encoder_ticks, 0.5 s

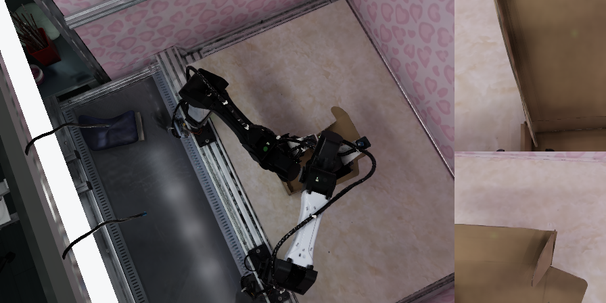R joints 47 92 90 -47 33 32, 351 -63 261, 76 3 -65, 5 -100 1, 24. L joints -63 93 58 -24 -52 -42, 282 41 132, 84 8 -54, -1 -99 -15, 24. Camera -79 -133 1386, 9 20 -98, 91 -42 0
2580,3095,3071,1509,2422,2408,24,1327,3103,2710,1780,1460,1576,24

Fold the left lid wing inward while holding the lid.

2577,3079,3067,1479,2453,2436,25,1332,3079,2716,1784,1424,1528,25
